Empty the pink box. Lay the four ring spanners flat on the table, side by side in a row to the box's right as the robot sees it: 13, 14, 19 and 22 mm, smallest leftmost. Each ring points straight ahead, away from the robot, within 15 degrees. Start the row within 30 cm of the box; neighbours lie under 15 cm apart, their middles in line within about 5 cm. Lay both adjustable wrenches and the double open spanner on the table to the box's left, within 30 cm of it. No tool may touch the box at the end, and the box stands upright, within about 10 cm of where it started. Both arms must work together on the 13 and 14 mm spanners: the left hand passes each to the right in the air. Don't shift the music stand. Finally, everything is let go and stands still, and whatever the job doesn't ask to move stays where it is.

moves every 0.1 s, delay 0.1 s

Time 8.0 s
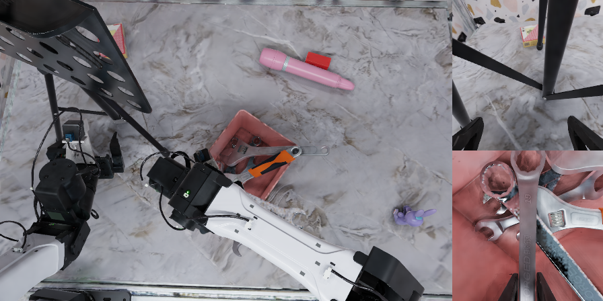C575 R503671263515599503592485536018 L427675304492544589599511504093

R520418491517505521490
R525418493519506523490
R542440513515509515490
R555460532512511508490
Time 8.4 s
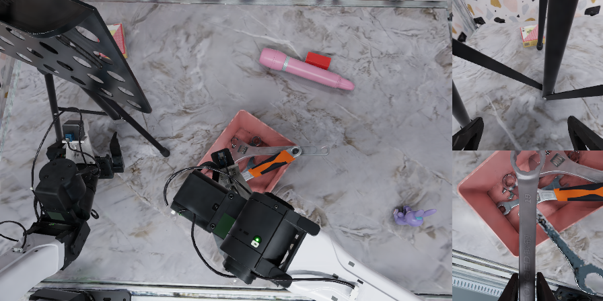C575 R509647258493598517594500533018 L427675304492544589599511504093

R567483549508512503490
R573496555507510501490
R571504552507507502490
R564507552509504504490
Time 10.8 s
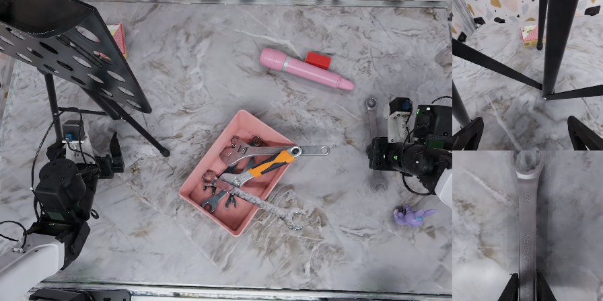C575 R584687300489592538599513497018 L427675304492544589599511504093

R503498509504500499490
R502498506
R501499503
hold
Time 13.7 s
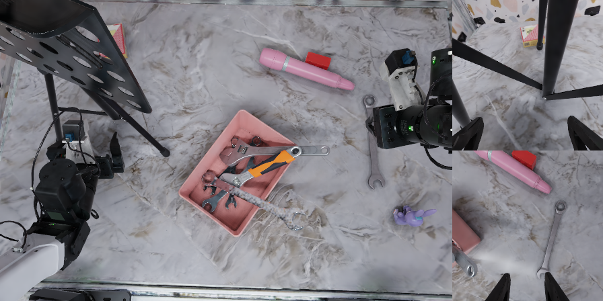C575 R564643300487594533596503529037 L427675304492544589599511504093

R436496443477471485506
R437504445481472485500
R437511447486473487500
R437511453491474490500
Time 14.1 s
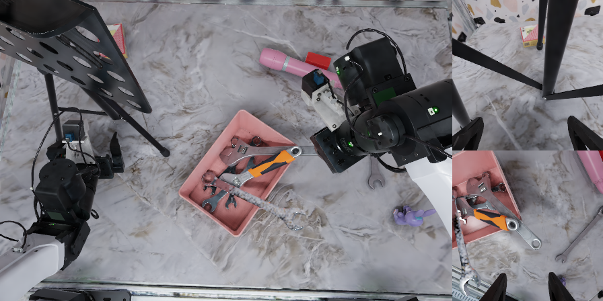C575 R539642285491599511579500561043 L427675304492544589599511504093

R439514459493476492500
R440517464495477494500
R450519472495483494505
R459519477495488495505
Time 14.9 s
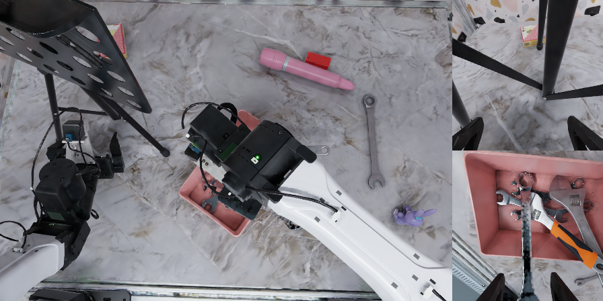C575 R510653271499600499552501585047 L427675304492544589599511504093

R502501497498502498500
R502499497
R502499497
R502500497
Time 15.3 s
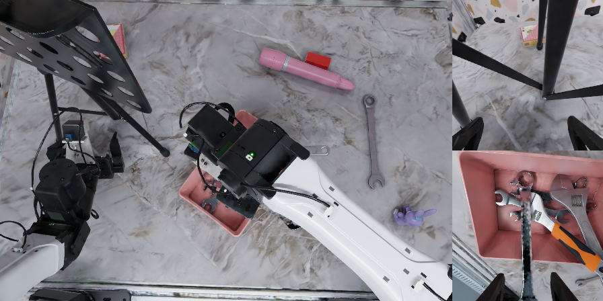C575 R510653271500600498553502585047 L427675304492544589599511504093

R502501497
R502501497
R501501498
hold
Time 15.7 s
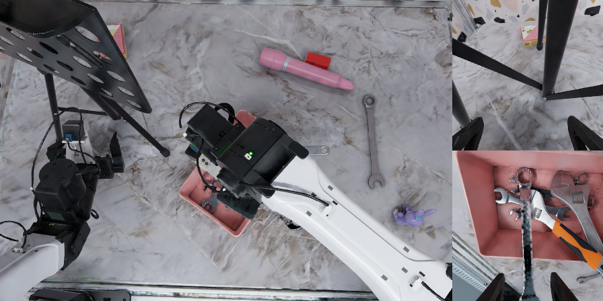C575 R510653271501600497554502584047 L427675304492544589599511504093

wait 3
R501516499498499498500
R503532498495498495500
R504542497493497494494
R503546498493497494494
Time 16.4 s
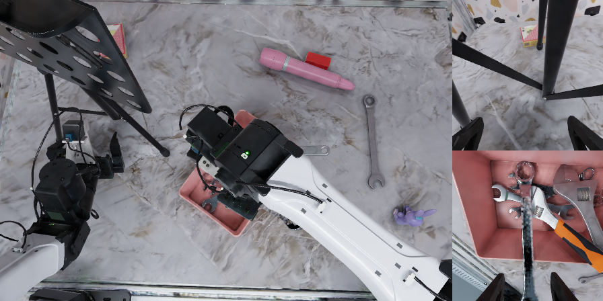C575 R512660270506600493554503584045 L427675304492544589599511504093

R501536499496497497500
R500527500498497500500
R499520500500498502500
R499517500500498502500
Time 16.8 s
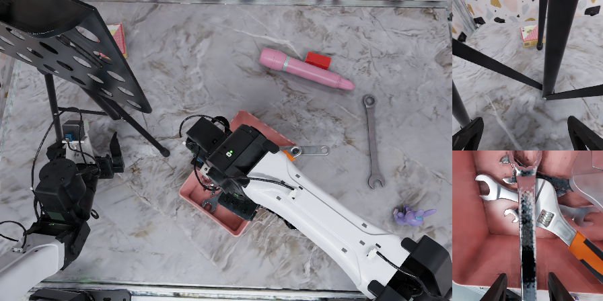C575 R512669269510599489553504584042 L427675304492544589599511504093

R499511500
R499506501
R500504500
R500504499
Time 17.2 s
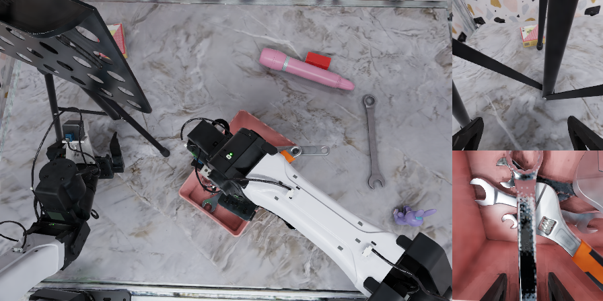C575 R512671269509599490553504585042 L427675304492544589599511504093

R501504498
R501503498
R501502498
hold
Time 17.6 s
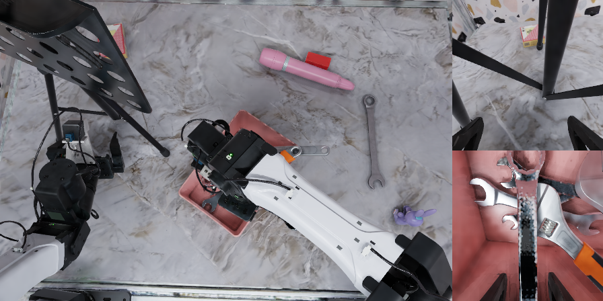C575 R512672269509599489552505585042 L427675304492544589599511504093

hold
hold
hold
hold
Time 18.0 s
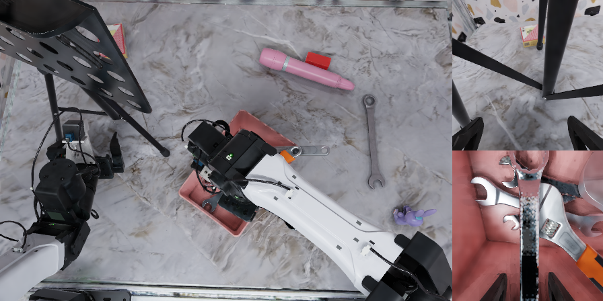C575 R512672269509599489552505585042 L427675304492544589599511504093

R501499500500500500460
R501499500500500500460
R500499500500500500480
R500499499500500500481
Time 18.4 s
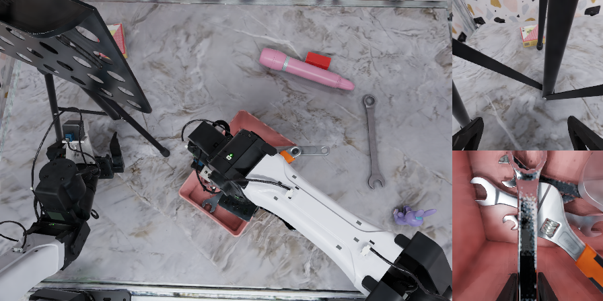C575 R512673269509599489552505586021 L427675304492544589599511504093

R500499500500500500481
R503486498501500501490 L504495481494500495491
R506473497 L508491462488501491491
R514453492504500507490 L522483444481507490486
R521433488508500513490 L535489433473513492491
R528418486512500519490 L550499433465520497489
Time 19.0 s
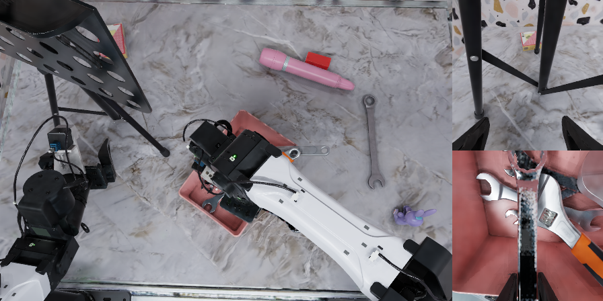C575 R514665267504600492551505586021 L432663293499547588600504499076

R533416485513500521490 L556502435462524502494
R545435497512506518490 L561502440462526506490
R555454509510511514490 L562502445462527508493
R564482527508518509490 L564500457467529510490
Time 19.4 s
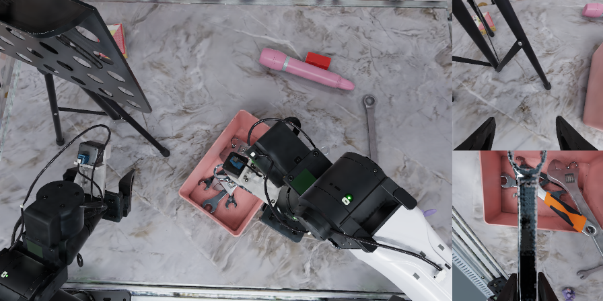C575 R528641265484598507556503583021 L454656278522570568594503467064

R565499539507521505490 L565497467473531511493
R563509546507522504490 L567497481479534511490
R560509552509522505490 L570496491483537510493
R559507555512522506490 L571495503487538509490
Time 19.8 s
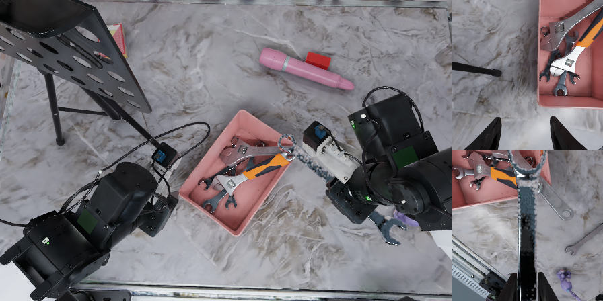C575 R553644274485598513577503564021 L476656273530587540578502437051

R560505557513522505490 L573496509489540508494
R560508559513522504490 L565500510490538507493
R561512561513523504490 L558503510491535506500
R562517561513524504490 L544508507493524505500
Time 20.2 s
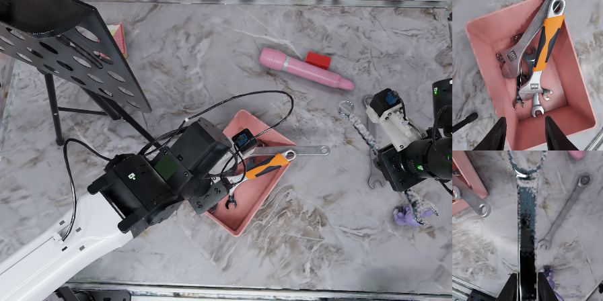C575 R575649287488597523592502539021 L500656280534592521550501414042

R563519561513525503490 L534512505494515503500
R558529558514527503490 L523514501495509503500
R553539556515529502490 L518512502496505502500
R535550544514524502490 L511506499497503501500
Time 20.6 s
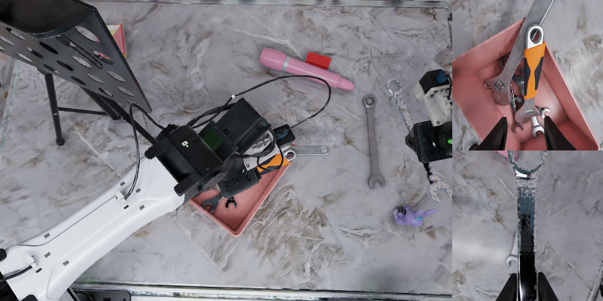C575 R595661299493595530599503513021 L510660283533593514540500409042

R522557535513518501490 L506502497497502500500
R513549529513512499490 L503499495498502500500
R511537529513508498490 L503498495
R511521531513505497490 L503499496
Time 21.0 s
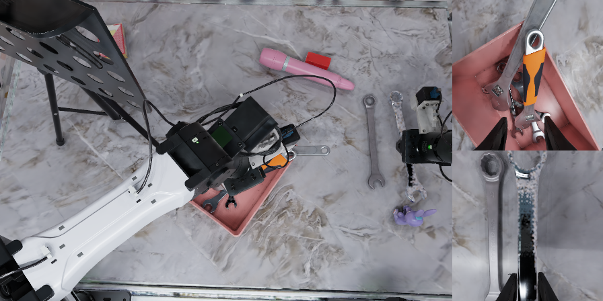C575 R598682300494595530600506501021 L511661283533593514540499408042

R510511531513504496490 L503498496
R509506526512503497490 L502499496
R508505521510503497490 L501501496
R507501518508503498490 L499503497
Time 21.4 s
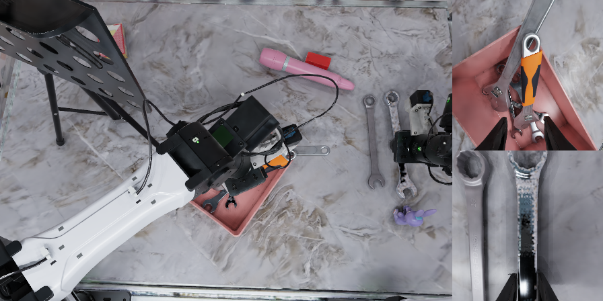C575 R599688303496594535600504500021 L511660283534593513539498408042

R507498518507503498490 L499502498
R506496517507503498490
R506496515506503498490
R506496514506503498490
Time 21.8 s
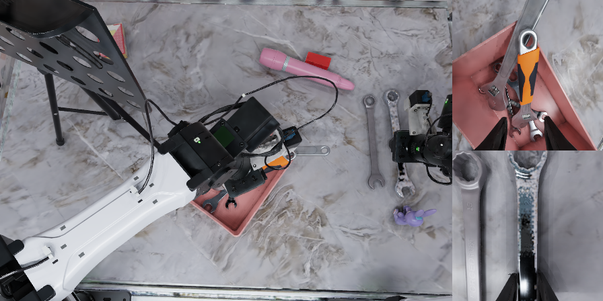C575 R599688304496593536600504500021 L511661282533594511539498408042

R506496513505503499490
R505496512505502499490
R503496510504501499490
R503497507
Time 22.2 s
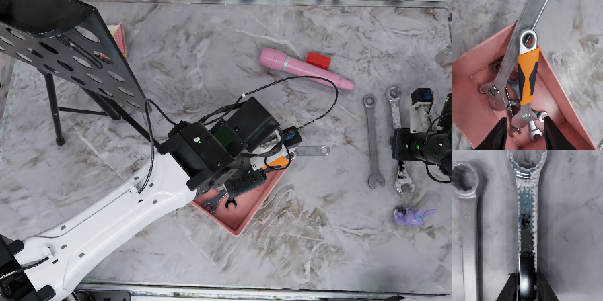C575 R600688306498592539600503498021 L511661282533594511539498408042

R502497505
R501497503
R501498502
R501498501
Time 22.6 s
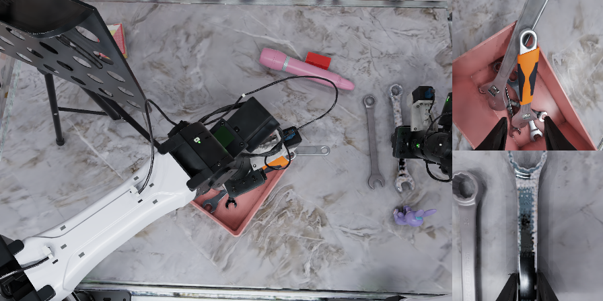C575 R600688307499591541600503498021 L511661282533594511539498408042

R501498501
R501498501
R501498501
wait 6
R499500499499500500519 L498516499501501500500
R499500499499500500519 L495532497503502500500
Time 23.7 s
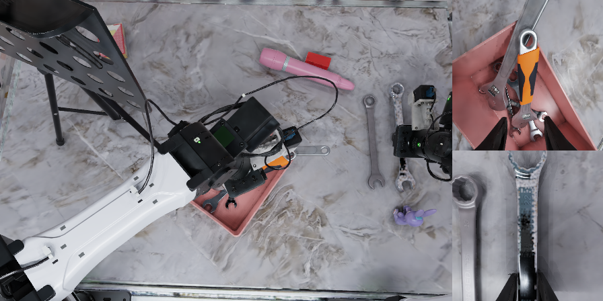C575 R601687307499591541600502498022 L511661282534593512538498408042

R499486499499500500517 L493543496503502500500
R498474496 L493541496504502500500
R498467494 L501524504507501497500
R498463492 L506515508507501496500
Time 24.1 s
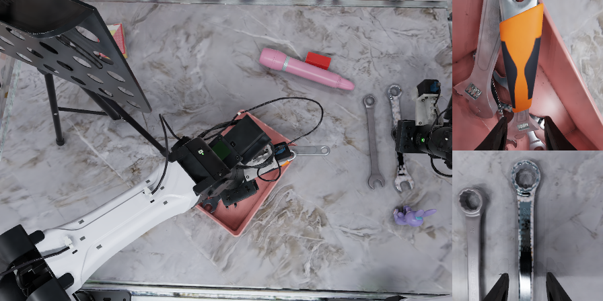C575 R602681310499590543600502498038 L508676280531595510537497407042

R496477489497500501500 L507510508506500497500
R496493486495500501500 L505511506504500499500
R495504486494500501500 L501512503
R496505488495500501500 L497513500
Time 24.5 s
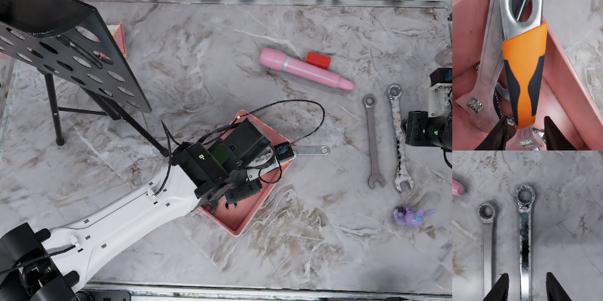C575 R602674310500590543600502498038 L512676282536592514536500407042

R497504491497500501500 L495512499
R497503492 L495511498
R497503493 L495511498
R497502494 L494511498
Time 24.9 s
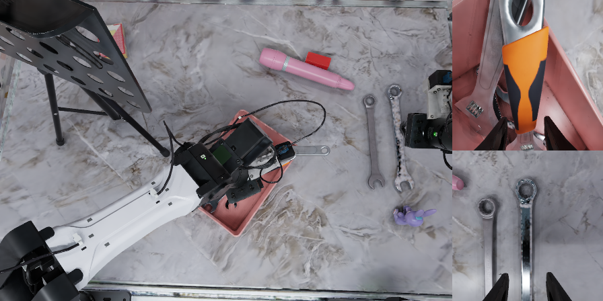C575 R601674309499591542600502497038 L512677282536592514536501407042

R498502494 L494510498
R499502496 L496507499
R499501498 L498502500
hold
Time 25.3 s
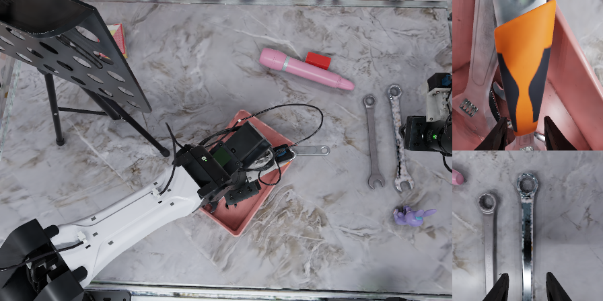C575 R601675307499591541600502497038 L510680282533593514536501407042

hold
hold
L500500500500500499460
L500499500500500499460
L500499500500500500478
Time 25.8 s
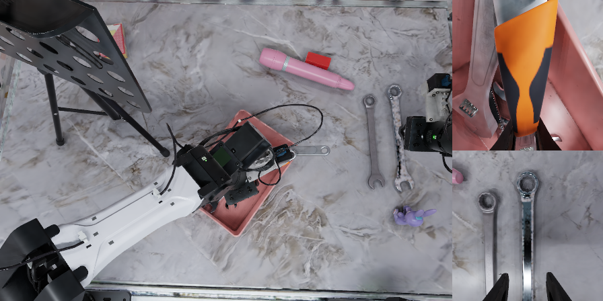C575 R601675307499591541600503497038 L510680282533593514536501407022

L500499500500500500478
L500499500500500500478
L501485501
L502472501499500501490
L504448502495500510490
L508426505493500517490
L495423493491494519490
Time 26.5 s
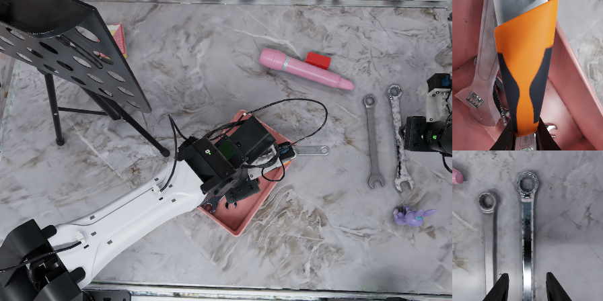C575 R601675307499591541600503497038 L513669284527596512536501407022

L467436469487487522490
L429470443482477522490
L413491434483471519490
L409498435488466512490
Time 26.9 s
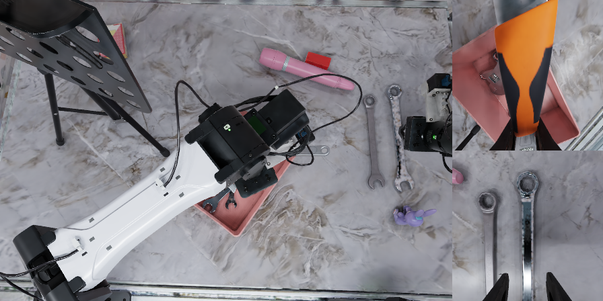C575 R601675307499591541600503497038 L504658274509600502548498412022

L416489443495464505490
L424488458500463500490
L427495467501461499490
L425507479499460500490
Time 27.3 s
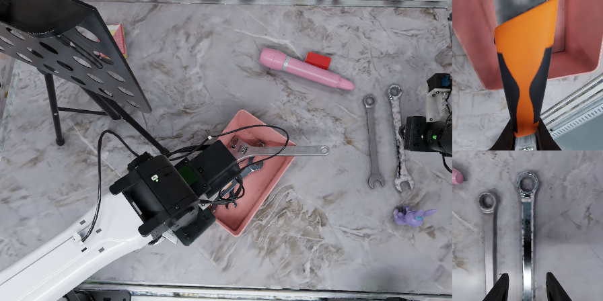C575 R601675307499591541600503497038 L475658256501600497574498433022

L424514488498460501490
L425521504497461501490
L427525514497463501490
L435530524498466501490
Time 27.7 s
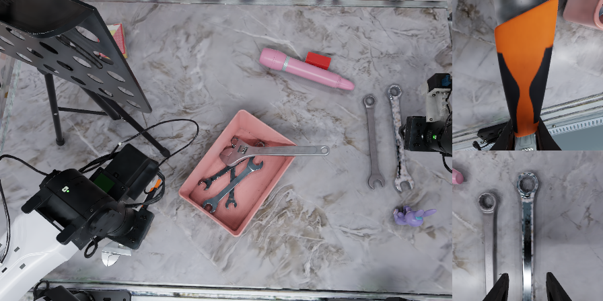C575 R601675307499591541600502497038 L449666256499600492596499471022

L442533529499470502490
L463535524500483501490
L478537518501493501490
L491530510
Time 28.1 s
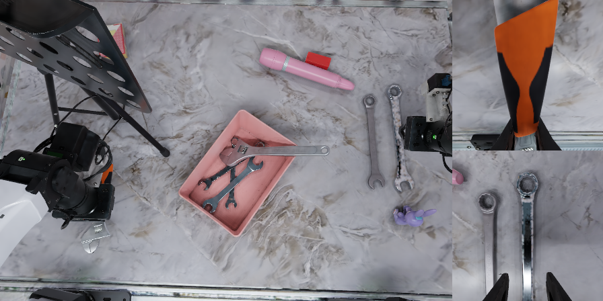C575 R601675307499591541600502497038 L434678262500599488600500498022

L496523508503501500490
L497515508503500500490
L497511506
L497505504
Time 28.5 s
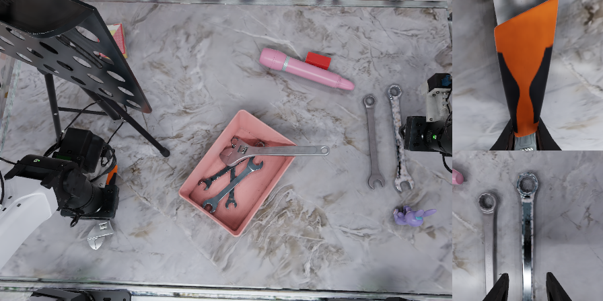C575 R601675307499591541600502497038 L434686264500600490600499496022

L497501501
L497498500
L496497499
L496497498
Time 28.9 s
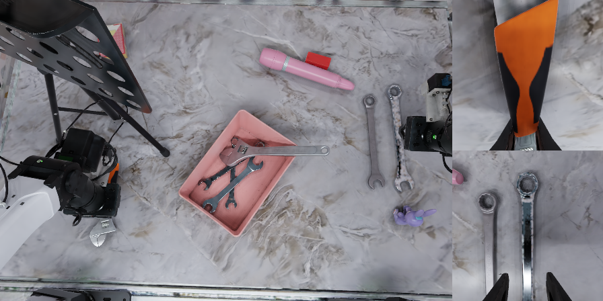C575 R601675307499591541600502497038 L435687265501600492600499496022

L496497497
L497497497
L498497497
L498497498
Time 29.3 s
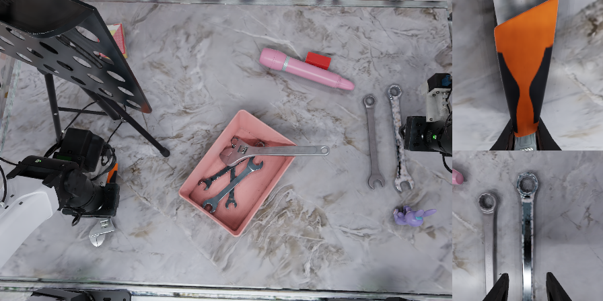C575 R601675307499591541600502497038 L434687264500600491600499496022

L499497499
L499498501
L500498502
L500498503
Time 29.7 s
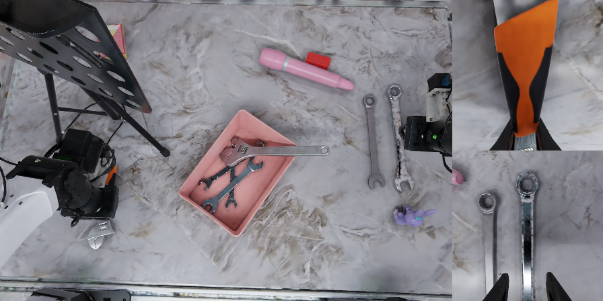C575 R601675307499591541600502497038 L433687263500599490600500497022

L501498503
L501498503
L500499502
hold
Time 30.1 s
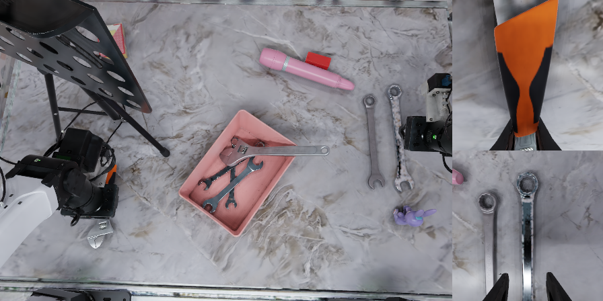C575 R601675307499591541600502497038 L433686264500600490600500497022

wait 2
L500499501501500500518
L500500501501500500518
L500500501501500500516
L500501500
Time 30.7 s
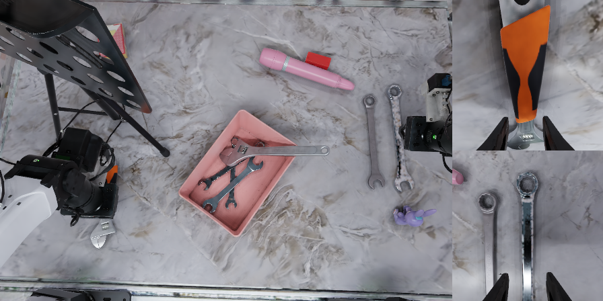C575 R601675307499591541600502497038 L434686264500600491600500497039

hold
L500502499
L504482497
L507462495
L527447486506512498500
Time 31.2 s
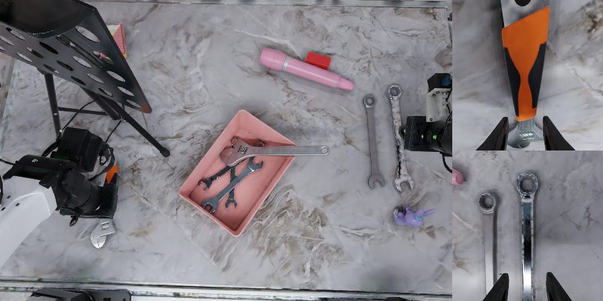C575 R601675307499591541600502497038 L434684264500600492600500497039

L544444474511524497500
L561454465513534497500
L567463468514536497500
L572471485511536496500
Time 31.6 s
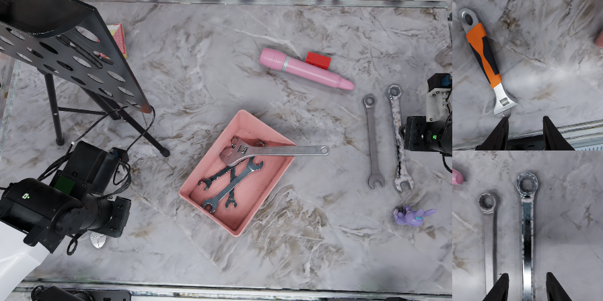C575 R601675307499591541600502497038 L451665258506599510593498463039

L575476500509536495500
L577481518506536495500
L579487528505539495500
L582491536504541493500
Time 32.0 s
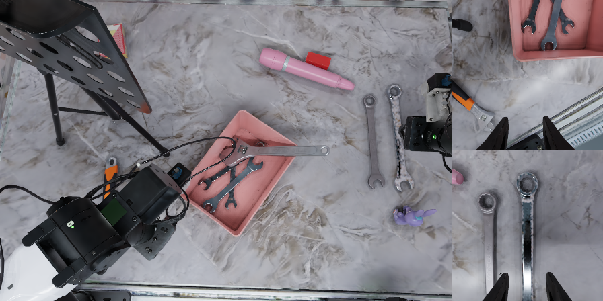C575 R601675307499591541600502497038 L474657260513598513572499431039

L583492538504543492500
L581494538503544491500
L580496536503545491500
L568503532501543492500
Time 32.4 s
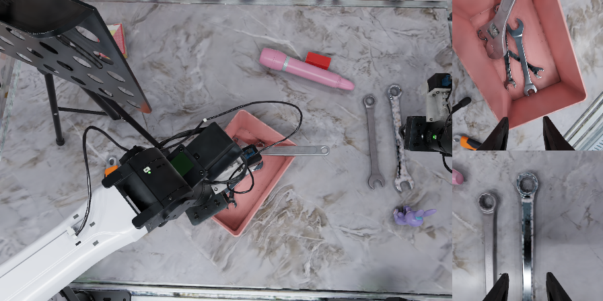C575 R601675307499591541600502497038 L498655275524597510541499409039

L556509527500540495500
L542515523498537497500
L534518522497535499500
L524518518496530499500
